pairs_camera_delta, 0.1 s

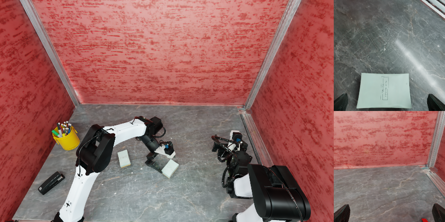R 281 127 807, 6 -66 75, 100 6 -3, 95. L -1 249 820, 58 80 16, -61 55 -57, 96. Camera 815, 0 -71 -71

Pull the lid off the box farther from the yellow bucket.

L: position x=+7 y=+9 z=+10 rotation rx=-0.2 ry=+0.4 rz=-0.1
